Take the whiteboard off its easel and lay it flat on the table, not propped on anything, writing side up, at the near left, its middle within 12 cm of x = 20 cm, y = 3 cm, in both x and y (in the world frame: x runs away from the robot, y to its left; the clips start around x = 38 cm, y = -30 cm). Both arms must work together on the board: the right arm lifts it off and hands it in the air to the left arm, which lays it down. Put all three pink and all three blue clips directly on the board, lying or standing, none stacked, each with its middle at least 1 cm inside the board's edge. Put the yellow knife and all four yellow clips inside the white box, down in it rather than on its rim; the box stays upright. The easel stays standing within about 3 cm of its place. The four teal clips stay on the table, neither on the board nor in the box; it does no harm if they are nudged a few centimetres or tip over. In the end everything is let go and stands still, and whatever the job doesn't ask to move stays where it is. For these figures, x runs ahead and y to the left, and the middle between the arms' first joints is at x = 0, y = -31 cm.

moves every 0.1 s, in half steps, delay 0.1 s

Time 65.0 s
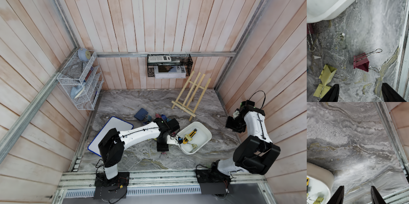C551 R624689346507599515588502452043 L514699321510599496499496400062

hold
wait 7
L507514501507500497500
L512524503517500494500
L513548501515500495500
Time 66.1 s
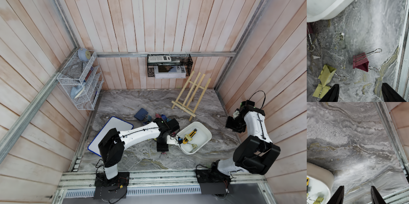C551 R624689346507599515588502452043 L514699320510599496499496400062

L519558503513500494500
L520554504508500494500
L518552505506498495500
L514546502
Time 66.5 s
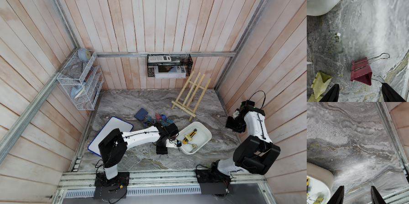C551 R624689346507599515588502452043 L513708320510599499498499400062

L508544499503498501500
L506532499
L505522498
L503516497
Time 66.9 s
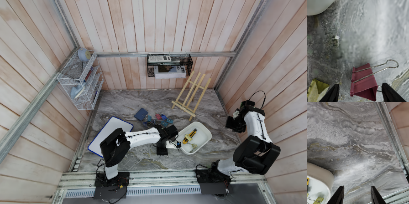C551 R624689346507599515588502452043 L514713320511599499498500400062

L503514497
L500514496
L500514496
L500512496
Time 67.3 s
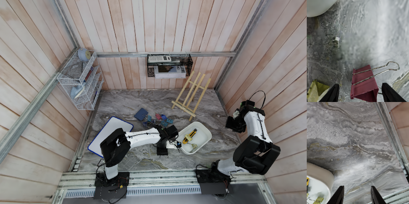C551 R624689346507599515588502452043 L515713320512599500498500400062

L499510498
L500504500
hold
hold
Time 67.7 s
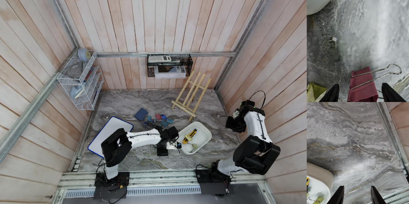C551 R624689346507599515588502452043 L515714320510599500499501400062

hold
hold
L500500500499500503460
L500500500499500503460
L500500500499500503460
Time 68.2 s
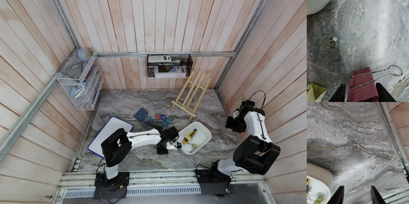C551 R624689346507599515588502452043 L515715320510599501499501400037

L501498502500500500470
L501498502500500500470
L501498502500500500470
L492478497497500503490
L481458491497500508490
